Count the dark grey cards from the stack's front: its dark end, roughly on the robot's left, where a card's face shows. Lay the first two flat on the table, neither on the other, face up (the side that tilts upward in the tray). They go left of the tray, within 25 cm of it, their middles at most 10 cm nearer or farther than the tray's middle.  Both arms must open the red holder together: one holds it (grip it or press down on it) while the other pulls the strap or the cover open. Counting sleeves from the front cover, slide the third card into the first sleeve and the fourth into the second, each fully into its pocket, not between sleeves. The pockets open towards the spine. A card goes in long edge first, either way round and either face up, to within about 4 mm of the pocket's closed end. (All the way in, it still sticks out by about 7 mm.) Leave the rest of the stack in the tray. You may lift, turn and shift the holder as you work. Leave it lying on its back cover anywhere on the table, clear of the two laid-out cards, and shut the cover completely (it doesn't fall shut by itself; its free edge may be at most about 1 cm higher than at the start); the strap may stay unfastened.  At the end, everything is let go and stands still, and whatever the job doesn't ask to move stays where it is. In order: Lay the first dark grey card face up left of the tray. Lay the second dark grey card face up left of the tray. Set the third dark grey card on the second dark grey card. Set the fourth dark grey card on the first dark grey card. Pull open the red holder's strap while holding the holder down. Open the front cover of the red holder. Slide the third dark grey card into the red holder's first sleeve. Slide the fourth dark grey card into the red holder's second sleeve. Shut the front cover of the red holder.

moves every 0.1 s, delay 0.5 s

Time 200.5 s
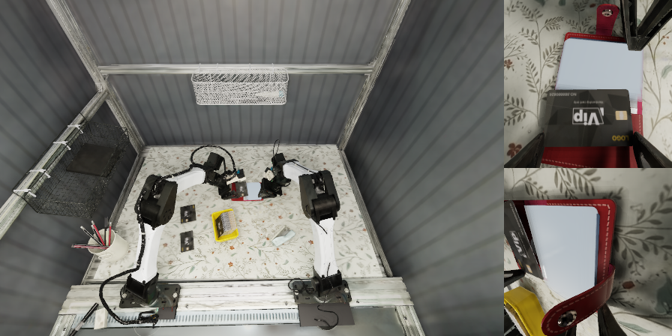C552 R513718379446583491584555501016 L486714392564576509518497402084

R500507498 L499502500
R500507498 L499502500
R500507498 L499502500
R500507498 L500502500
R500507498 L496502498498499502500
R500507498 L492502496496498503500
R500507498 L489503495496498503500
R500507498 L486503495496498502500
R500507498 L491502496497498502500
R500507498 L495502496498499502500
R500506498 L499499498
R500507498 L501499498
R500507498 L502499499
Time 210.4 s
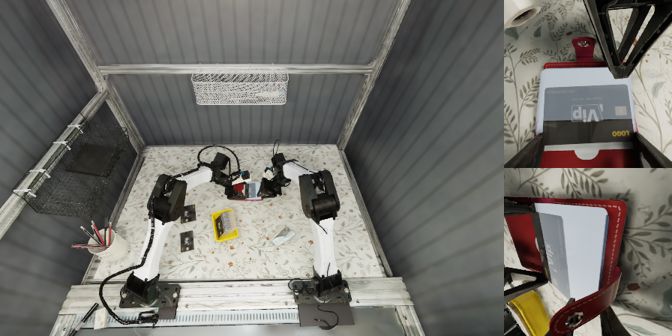C552 R512718380444582491583556501021 L495716392575566494498493400085

R505508497500500496500 L497485500497500491500
R506508497500500496500 L497485500497500492500
R506507497500500496500 L497485500497500492500
R506507497500500496500 L497485500497500493500
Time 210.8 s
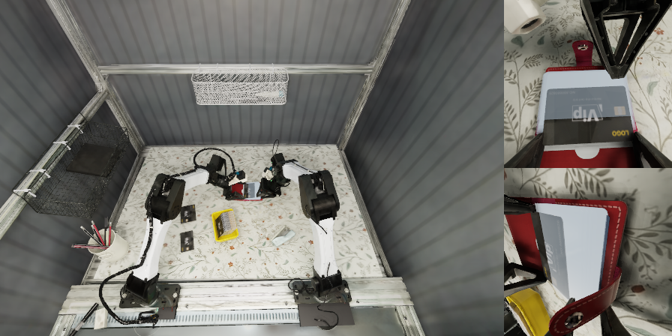C552 R511718380443582491582557502021 L493716391583556493495493400085

R506507497500500496500 L498485500497500494500
R506507497500500496500 L499486500498500495500
R506507497500500496500 L500488500498500496500
R506507497500500496500 L501489500499500497500
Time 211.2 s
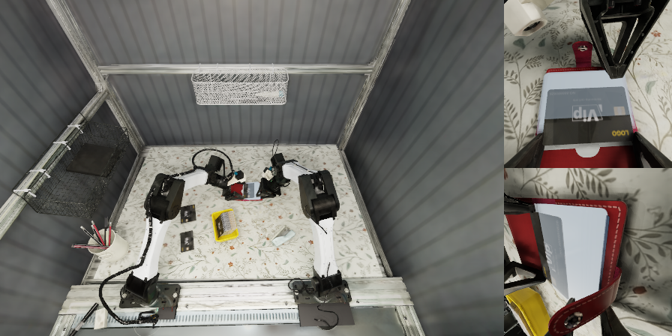C552 R511718380443582491582557502021 L493716391584554492495493400085

R506507497500500496500 L501491500
R506507497500500496500 L502491500
R506507497500500496500 L501491500
R506507497500500496500 L501492500
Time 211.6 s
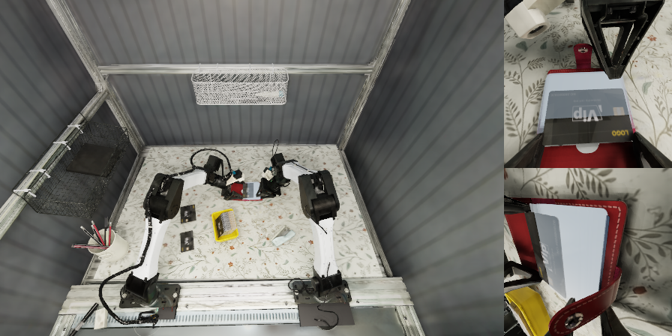C552 R511718380443582491582557502021 L492715392585551491495492400085

R506507497500500496500 L502492500
R506507497500500496500 L502493500
R506507497500500496500 L501493500
R506507497500500496500 L501494500
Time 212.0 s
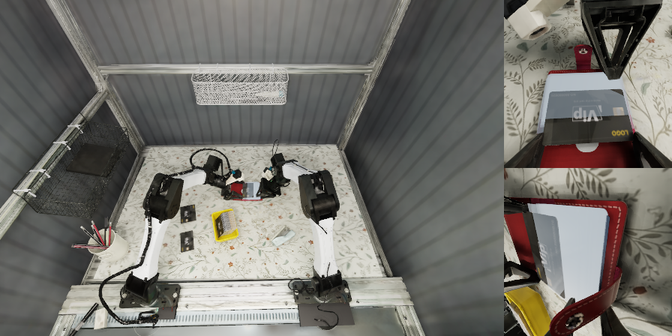C552 R511718380443582491582557502021 L492714392586550491495491401085

R506507497500500496500 L501495500
R506507497500500496500 L501498500
R506507497500500496500
R506507497500500496500 L501502500
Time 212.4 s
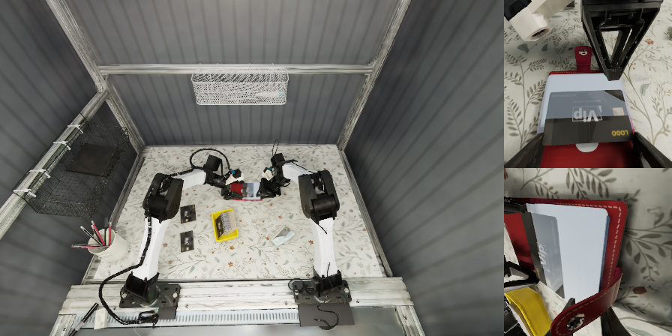C552 R511718380443582491582557502021 L492714392586550491495491401085

R506507497500500496500 L501502500
R506507497500500496500 L501502500
R506507497500500496500 L501502500
R506507497500500496500 L501502500
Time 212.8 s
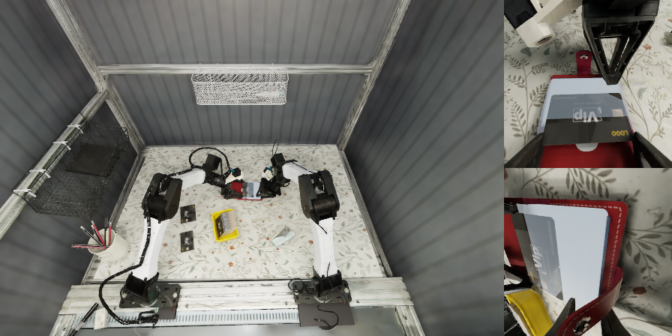C552 R511718380443582491582557502021 L492712392587549491495490401085

R506507497500500496500 L501502500
R506507497500500496500 L501502500
R506507497500500496500 L501502501
R506507497500500496500 L502503501
R506507497500500496500 L502504500
R506507497500500496500 L503505500
R506507497500500496500 L504506501
R506507497500500496500 L505507501
R506507497500500496500 L505508500
R506507497500500496500 L505509500501500501506
R506507497500500496500 L505508501
R506507497500500496500 L505508501
R506507497500500496500 L505508501
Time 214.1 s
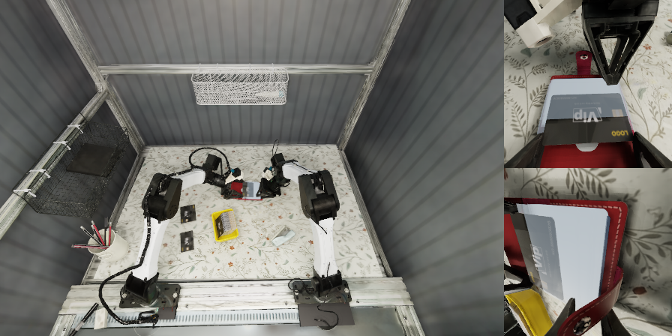C552 R511718380443582491582557502021 L492712392587548491495490401085

R506507497500500496500 L505508501
R506507497500500496500 L505508501501500501514
R506507497500500496500 L505508501501500501511
R506507497500500496500 L503509501501500502508
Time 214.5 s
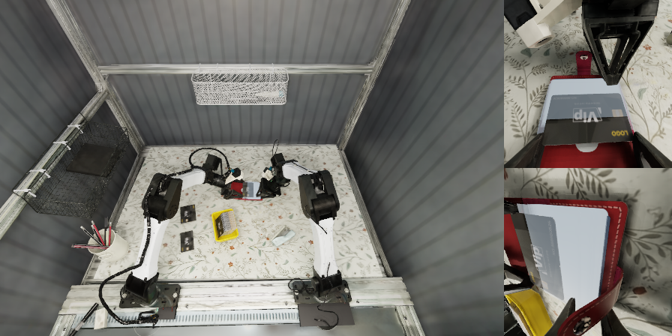C552 R511718380443582491582557502021 L492712392587548491495490401085

R506507497500500496500 L499511503501499503500
R506507497500500496500 L495511505500498504500
R506507497500500496500 L494512504500498504500
R506507497500500496500 L494513503500498504500
R506507497500500496500 L495514501499498504500
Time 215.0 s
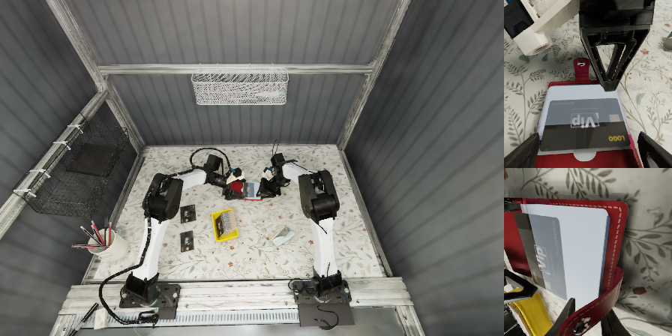C552 R511718380443582491582557502021 L494711391588546490494491401095

R506507497500500496500 L496513500499498503500
R506507497500500496500 L497511499
R506507497500500496500 L493506498
R506507497500500496500 L491501498
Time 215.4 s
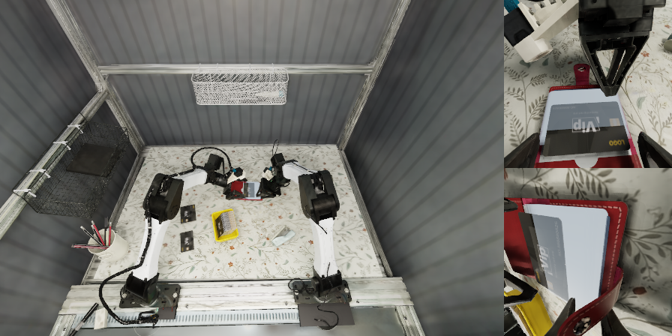C552 R511718380443582491582557502021 L495710391588546490493492401095

R506507497500500496500 L490498499
R506507497500500496500 L488494500
R506507497500500496500 L488493499
R506507497500500496500 L488492498
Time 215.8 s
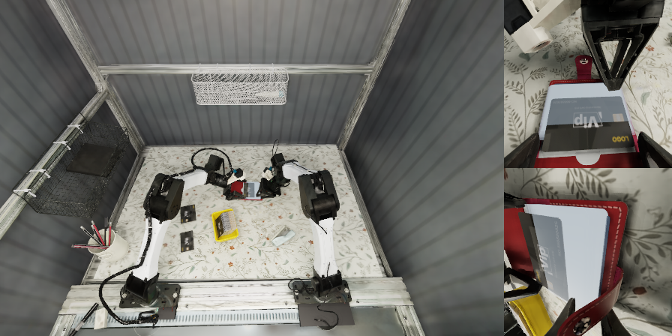C552 R511718380443582491582557502021 L494712391587549491495492400095

R506507497500500496500 L491491497
R506507497500500496500 L496490497499500499494
R506507497500500496500 L499491497499499499494
R506507497500500496500 L500490497500499499488
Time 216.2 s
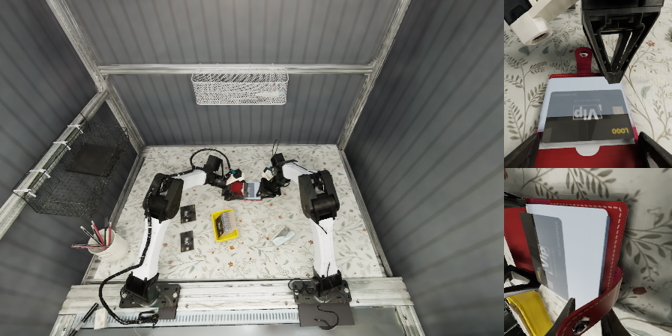C552 R511718380443582491582557502021 L492714392587549492495492400095

R506507497500500496500 L500489498500499498488
R506507497500500496500 L500488498500500499488
R506507497500500496500 L500487498500500499488
R506507497500500496500 L501486498500500499488
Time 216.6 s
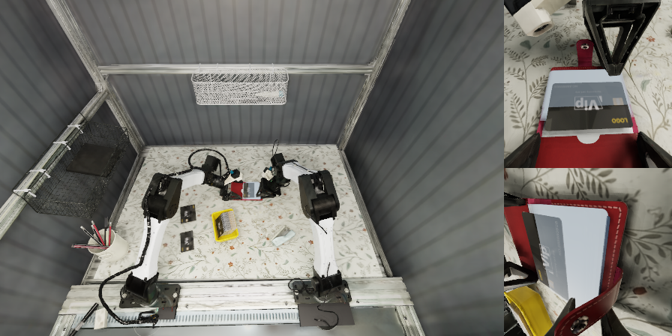C552 R511718380443582491582557502021 L490714392586550492496491400091

R506507497500500496500 L501486499500500499488
R506507497500500496500 L500487499500500499488
R506507497500500496500 L500488500501500498488
R506507497500500496500 L501491501501500499488
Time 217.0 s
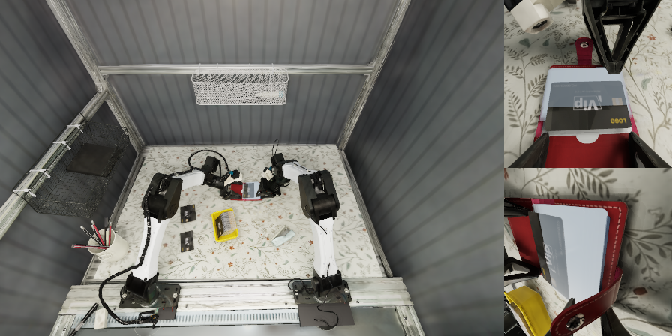C552 R511718380443582491582558502021 L490715392586550492496491400074

R506507497500500496500 L501496500500500499488
R506507497500500496500 L501499500500500499488
R506507497500500496500 L501500500500500499488
R506507497500500496500 L501500500500501499492
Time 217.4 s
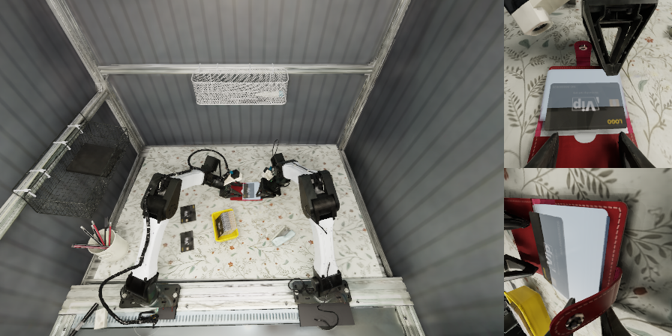C552 R511718380443582491582558502021 L490713391586550492496490401056

R506507497500500496500
R506507497500500496500
R506507497500500496500
R506507497500500496500
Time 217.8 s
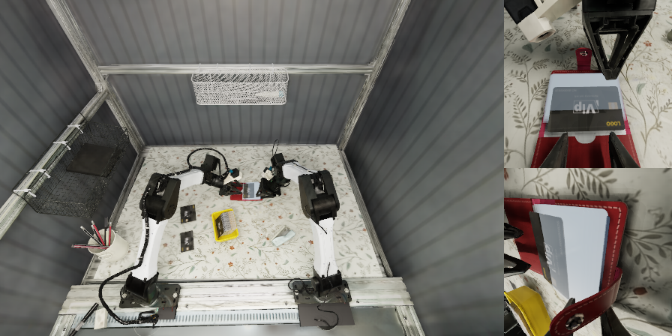C552 R511718380443582491582558502021 L490712391587550493497491400037

R506507497500500496500
R506507497500500496500
R506507497500500496500
R506507497500500496500 L500502500
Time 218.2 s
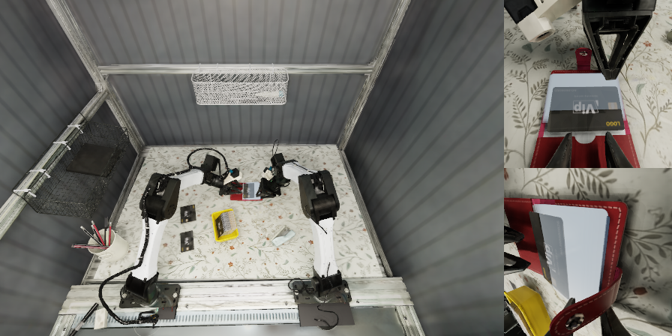C552 R511718380443582491582558502021 L490712391587549492497490401032

R506507497500500496500 L500503500
R506507497500500496500 L500503499
R506507497500500496500 L500503499
R506507497500500496500 L499504499
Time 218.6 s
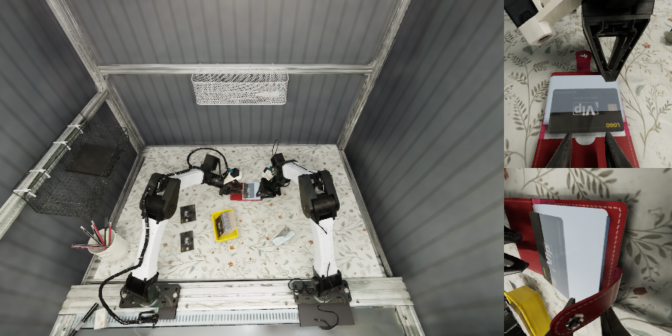C552 R511718380443582491582558502021 L490711391587549492496491400032

R506507497500500496500 L499504499
R506507497500500496500 L499504499
R506507497500500496500 L499504499
R506507497500500496500 L500504499
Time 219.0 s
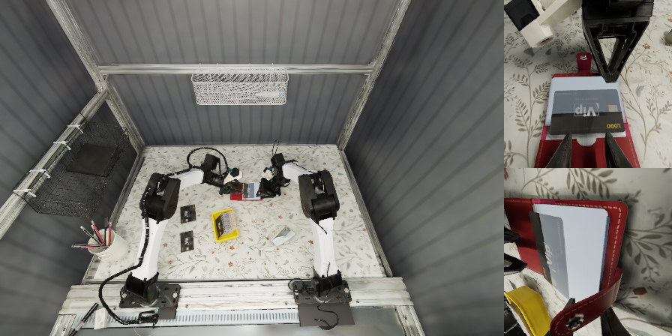C552 R511718380443582491582558502021 L490711391587549492496492400032

R506507497500500496500 L500504499
R506507497500500496500 L499506500
R506507497500500496500 L498508501
R506507497500500496500 L499510500
R506507497500500496500 L499510501
R506507497500500496500 L500508501
R506507497500500496500 L501507502
R506507497500500496500 L501506502
R506507497500500496500 L501505502
R506507497500500496500 L501503502
R506507497500500496500 L501503502
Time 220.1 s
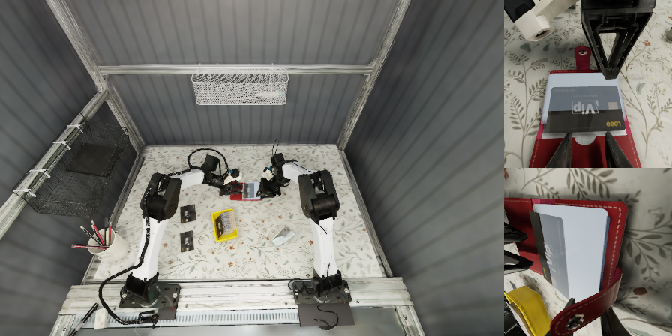C552 R511718380443581491582558502021 L490713391587549491496490401032

R506507497500500496500 L501503502
R506507497500500496500 L501503501
R506507497500500496500 L500502501
R506507497500500496500
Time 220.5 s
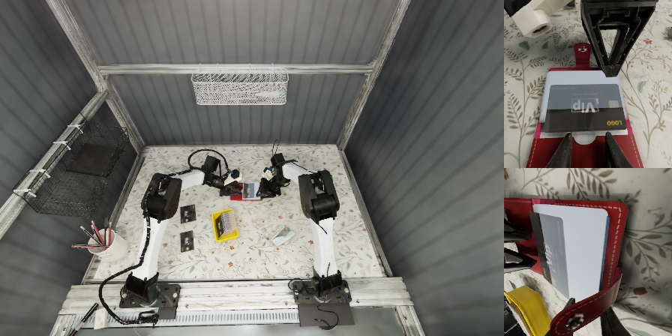C552 R511718380443581491582558502021 L490714391587549491496490401032

R506507497500500496500
R506507497500500496500
R506507497500500496500
R506507497500500496500
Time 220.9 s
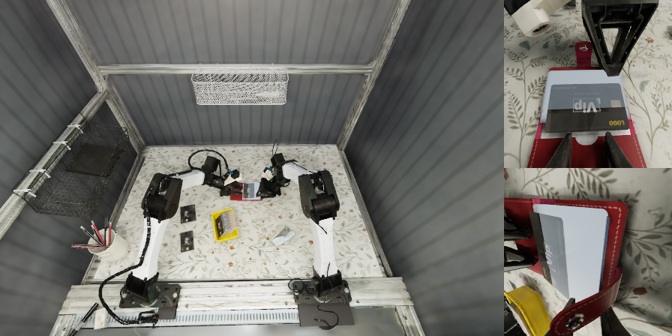C552 R511718380443581491582558502021 L490714392587549492496491400032

R506507497500500496500
R506507497500500496500 L502501499
R506507497500500496500 L504501499
R506507497500500496500 L505502500
R506507497500500496500 L505502500
R506507497500500496500 L506501500
R506507497500500496500 L508500500
R506507497500500496500 L509499499
R506507497500500496500 L509499500
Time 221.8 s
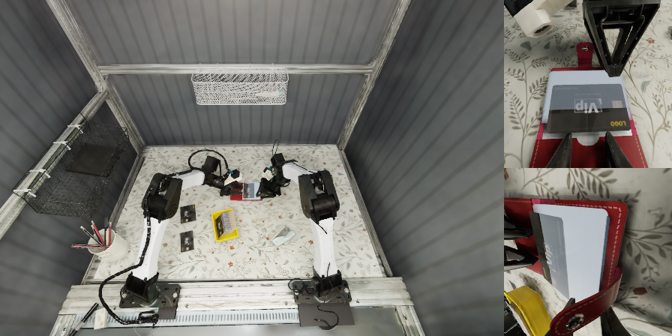C552 R511718380443581491582558502021 L490714392587549492496491400032

R506507497500500496500 L509499501
R506507497500500496500 L510499501
R506507497500500496500 L512498501
R506507497500500496500 L513497501
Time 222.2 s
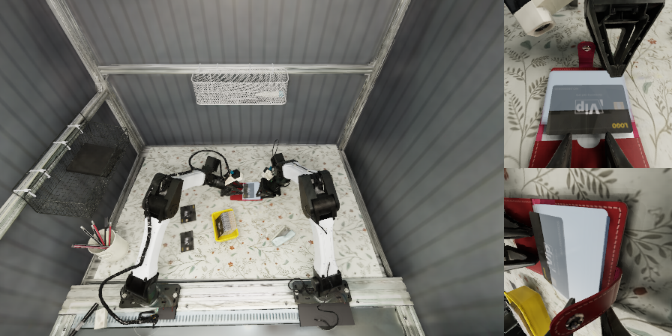C552 R511718380443581491582558502021 L491715392587548492497490401032

R506507497500500496500 L514497501503500501500
R506507497500500496500 L516497500503500501500
R506507497500500496500 L514498500503500501500
R506507497500500496500 L513498500503501501500
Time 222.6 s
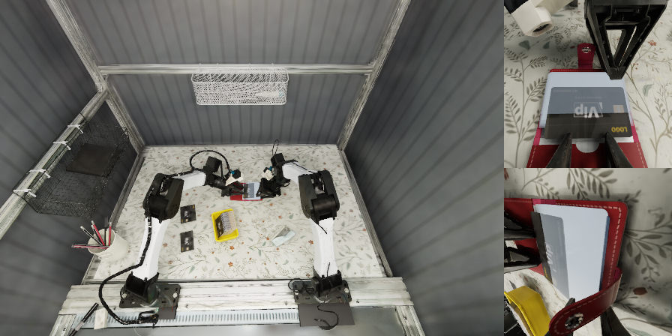C552 R511718380443581491582558502021 L492715392587548492497489401032

R506507497500500496500 L512498499503501501500
R506507497500500496500 L511498499504501501500
R506507497500500496500 L511498499504501501500
R506507497500500496500 L511498499504501501500
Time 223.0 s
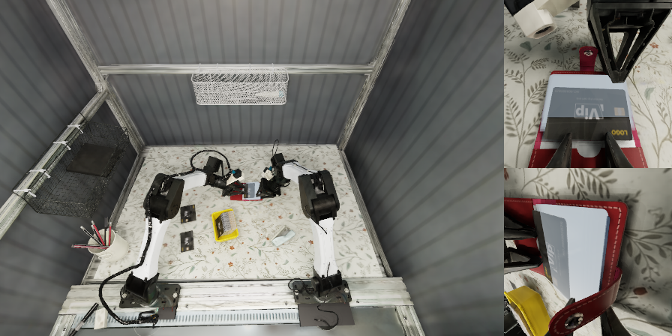C552 R511718380443581491582558502021 L493715392587548493498488401032

R506507497500500496500 L510498499503501501500
R506507497500500496500 L509499499503501501500
R506507497500500496500 L509499499503501501500
R506507497500500496500 L508498499503501501500
R506507497500500496500 L508499499
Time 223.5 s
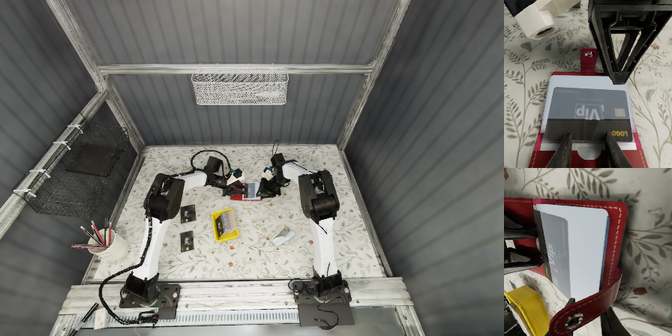C552 R511718380443581491582558502021 L493715392587548493499488401032

R506507497500500496500 L507499499
R506507497500500496500 L507499499
R506507497500500496500 L507499499
R506507497500500496500 L506499499
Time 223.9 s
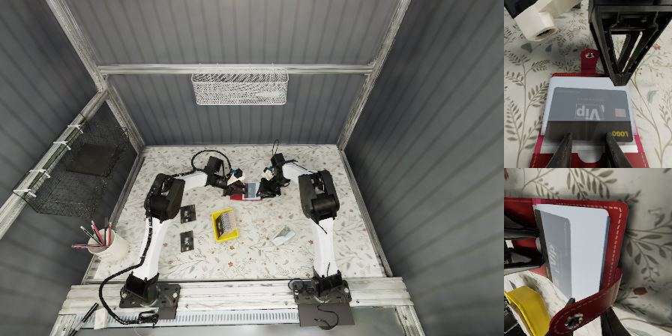C552 R511718380443581491582558502021 L494715393587548494499489401032

R506507497500500496500 L506499499
R506507497500500496500 L506499498
R506507497500500496500 L506499499
R506507497500500496500 L505499499
R506507497500500496500 L505499499
R506507497500500496500 L505499498
R506507497500500496500 L505499498
R506507497500500496500 L504499499
R506507497500500496500 L504499498
R506507497500500496500 L504499499
R506507497500500496500 L504499499
R506507497500500496500 L504499499
R506507497500500496500 L504499498
R506507497500500496500 L504499498
R506507497500500496500 L504499498
R506507497500500496500 L504500498
R506507497500500496500 L504499499
R505506497500500496500 L503499499
R503505497500500496500 L503499498
R502505497500500496508 L503499498
R501504497500500496508 L503499498
R502505497499500495505 L505499498
R504506497499500495500 L505498498
R504506497499500495500 L506497498
R504506497499500495500 L507497498
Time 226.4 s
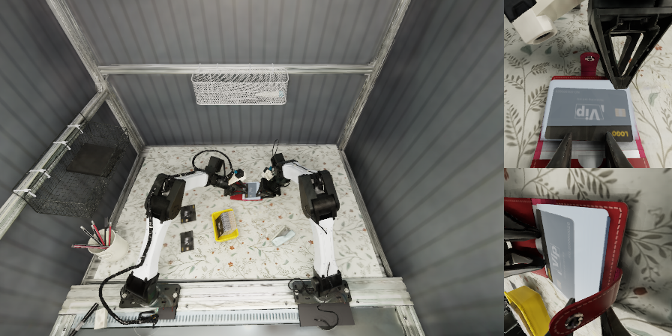C552 R510718380442581491581558502024 L495715393587549494499490400032

R504506497499501495500 L507497499
R504506497499501495500 L507497499
R504506497499500495500 L506497499
R504506497499500495500 L506497498
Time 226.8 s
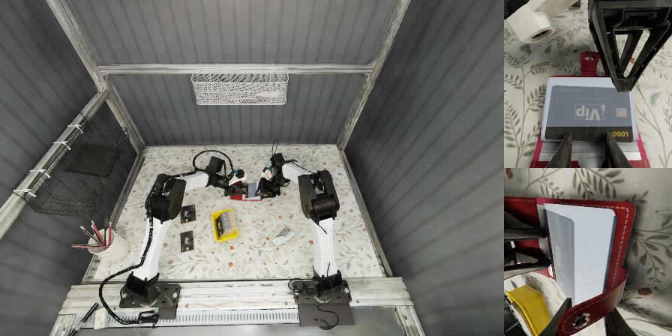C552 R510717380442581491581558503028 L495715393587550494499491400032

R504506497499500495500 L506497498
R504506497499500495500 L506497499
R504506497499500495500 L506497499
R504506497499500495500 L506497498
R504506497499501495500 L506497498
R504506497499500495500 L506497498
R504506497499500495500 L506497498
R504506497499500495500 L506497499
R504506497499500495500 L506497498
R503505497499500495506 L503498499
R502505497499500495506 L500498499
R502504497499501495509 L499495499
R502505497499501495506 L498492499
R502505497499501495509 L499492499
R502505497499501495506 L500491499
R503505497499501495500 L500491500
R504506497499501495500 L499491500
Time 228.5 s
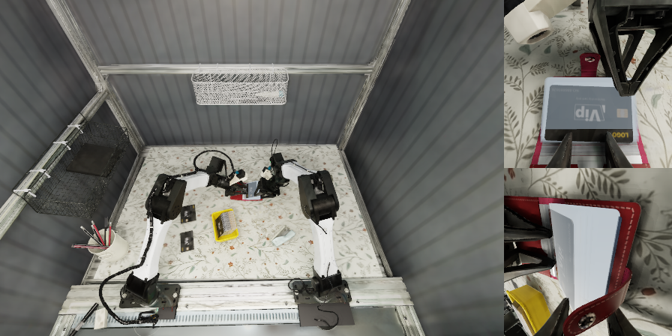C552 R509717380442581491581558503034 L496715392586550495499491400032

R504506497499501495500 L498492500
R504506497499501495500 L497492500
R504506497499501495500 L497493500
R504506497499501495500 L497492500
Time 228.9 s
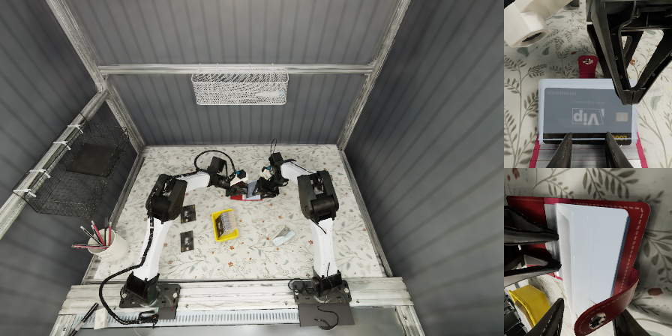C552 R509716380442581491581558503043 L497715392586550494498492400032

R504506497499501495500 L497493500
R504506497499501495500 L497493500
R504506497499501495500 L497493500
R504506497499501495500 L497493500
R504506497499501495500 L497494500
R504506497499501495500 L497494501
R504506497499501495500 L497494502
R504506497499501495500 L498495503
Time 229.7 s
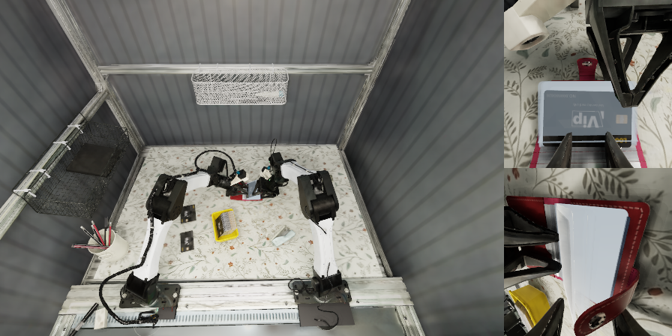C552 R509716380442581491581558503043 L497715392586550494498492400032

R504506497499501495500 L498496504
R504506497499501495500 L498498503
R504506497499501495500 L498499503
R504506497499501495500 L499499502
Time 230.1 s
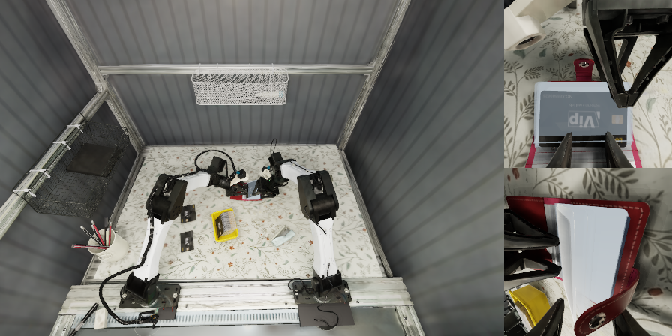C552 R509716380442581491581558503043 L497714391586550493497490401032

R504506497499501495500
R504506497499501495500
R504506497499501495500
R504506497499501495500
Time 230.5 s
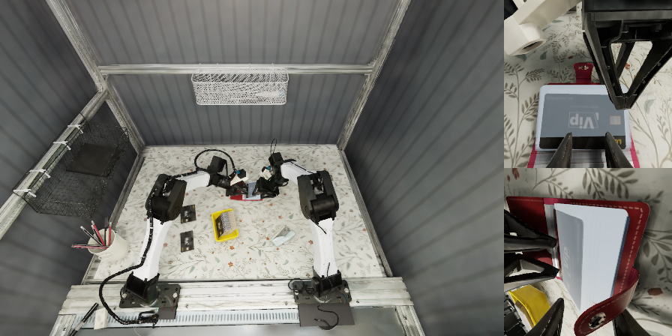C552 R509716380442581491581558503043 L497713391587549493497490401032

R504506497499501495500
R504506497499501495500 L500502501
R504506497499501495500 L500504500
R504506497499501495500 L500506500
R504506497499501495500 L501507499
R504506497499501495500 L501508498
R504506497499500495500 L502508498
R504506497499500495500 L502508498
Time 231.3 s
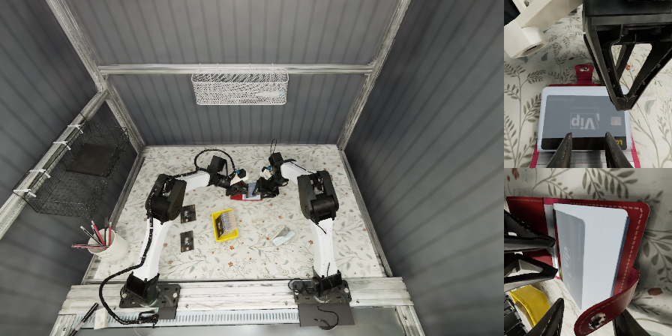C552 R508716380442581491581558503043 L497713391587549493497491400032

R504506497499500495500 L502508498
R504506497499501495500 L503508498
R504506497499501495500 L504508498
R504506497499501495500 L505508498
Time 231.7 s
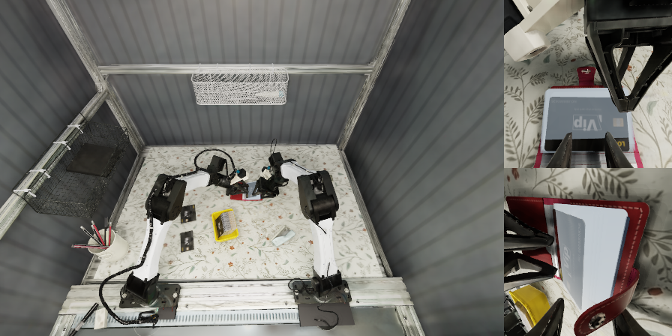C552 R508716380442581491581558502043 L498712392587549494497493400032

R504506497499501495500 L506508498
R504506497499501495500 L506508498
R504506497499500495500 L505508498
R504506497499500495500 L504508499
R504506497499500496500 L503508499
R504506497499501496500 L503508499
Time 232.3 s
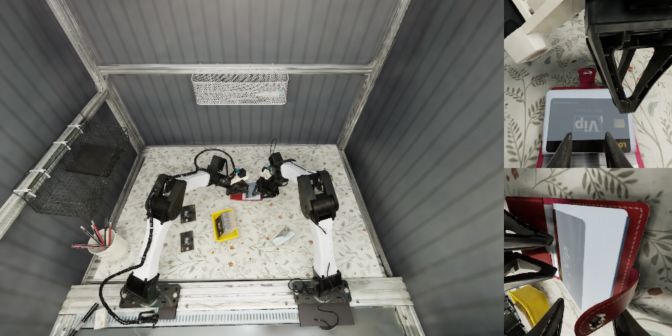C552 R508716380443581491582558503043 L498712392587548494497493400032

R504506497499501496500 L503508499
R504506497499501496500 L502508500
R504506497499501496500 L501508500
R504506497499501496500 L500508501
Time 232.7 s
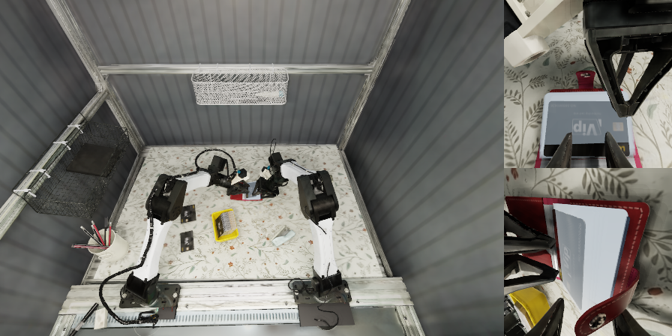C552 R508716380443582491582557503043 L499712392587548494497493400032

R504506497499501496500 L499509501
R504506497499501496500 L499509501
R504506497499500496500 L499509500
R504506497499500496500 L499509499
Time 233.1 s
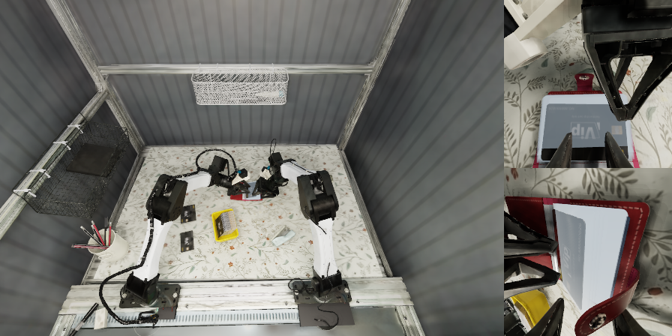C552 R508716380443582491582557503043 L499712391587548493497492400032

R504506497499501496500 L499505499
R504506497499501496500 L499503499
R504506497499500496500 L499503499
R504506497499500496500 L499503499
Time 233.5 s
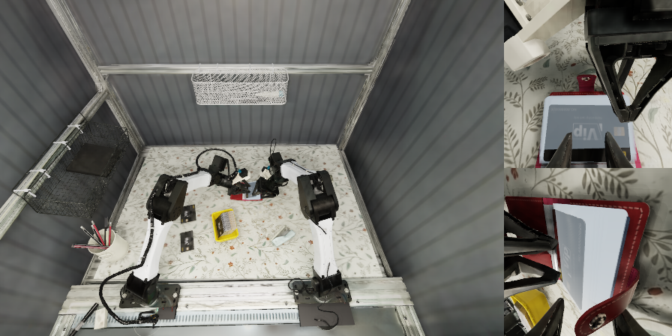C552 R508716380443582491582557503043 L500713392587549494497492400032

R504506497499501496500 L499503499
R504506497499501496500 L499503499
R504506497499500496500 L499503499
R504506497499500496500 L499503499
R504506497499500496500 L499503499
R504506497499500496500 L499503499
R504506497499501496500 L499503499
R504506497499500496500 L498500499
R504506497499501496500 L496497499
R504506497499500496500 L493497499
R504506497499500496500 L490497500
R504506497499501496500 L488498500
R504506497499501496500 L488499499
R504506497499500496500 L488498499
R504506497499500496500 L489500498
R504506497499500496500 L492501498
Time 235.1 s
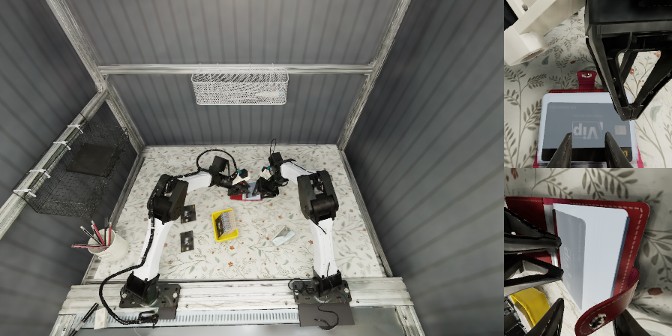C552 R508716380443582491582557503043 L499713392587549494497492400032

R504506497499500496500 L494502498
R504506497499500496500 L495503499
R504506497499500496500 L496504499
R504506497499500496500 L496505499
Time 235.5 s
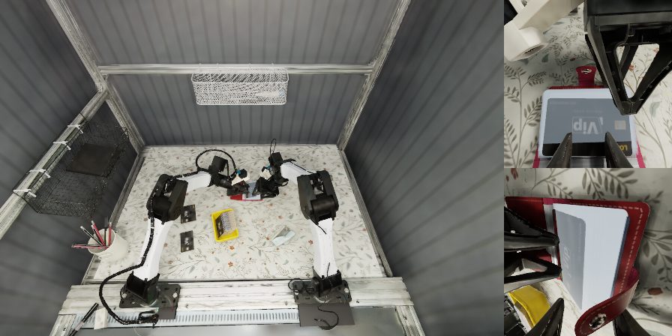C552 R508716380443582491582557503043 L498714392587549494497492400032

R504506497499500496500 L496504499
R504506497499501496500 L496504499
R504506497499500496500 L496504499
R504506497499500496500 L496504499
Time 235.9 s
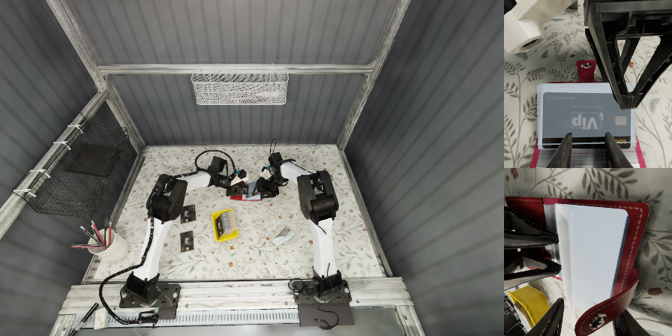C552 R508716380443582491582557503043 L497715392587550494497492400032

R504506497499501496500 L496504499
R504506497499501496500 L496504499
R504506497499500496500 L497504499
R504506497499500496500 L497503498
R504506497499500496500 L499502497
R504506497499500496500 L501501497
